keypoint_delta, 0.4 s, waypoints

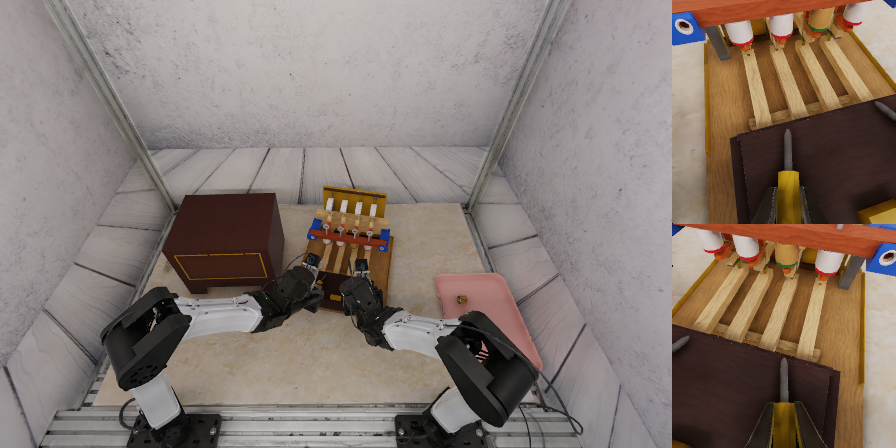R 60 796 462, -6 61 79, 100 0 8, 14. L -63 793 473, 37 62 69, 89 -2 -46, 15. Camera 881, -1 74 67, 100 1 0

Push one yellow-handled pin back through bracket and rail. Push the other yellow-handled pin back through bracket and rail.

R500500501510500500490500499 L498500501492502503508502494
